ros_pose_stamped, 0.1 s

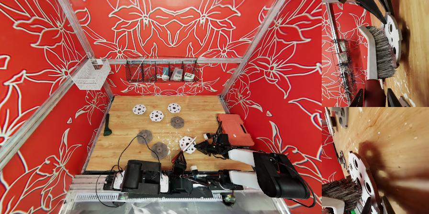R 209 -184 27, 32 75 -58, -24 -53 -82, 16. L 141 -57 75, 95 -27 -14, -10 16 -98, 30. Camera -60 64 791, 64 1 -76, 0 -100 -1
right_pose: {position: {x: 0.2086, y: -0.1844, z: 0.0271}, orientation: {x: -0.869, y: 0.184, z: -0.090, w: 0.451}}
right_gripper: {position: 0.0158}
left_pose: {position: {x: 0.1413, y: -0.0575, z: 0.0751}, orientation: {x: -0.418, y: 0.628, z: -0.498, w: 0.428}}
left_gripper: {position: 0.0301}

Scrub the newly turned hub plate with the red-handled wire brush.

right_pose: {position: {x: 0.2086, y: -0.1844, z: 0.0271}, orientation: {x: -0.869, y: 0.185, z: -0.089, w: 0.451}}
right_gripper: {position: 0.0113}
left_pose: {position: {x: 0.1623, y: -0.0693, z: 0.0712}, orientation: {x: -0.406, y: 0.638, z: -0.485, w: 0.439}}
left_gripper: {position: 0.0000}
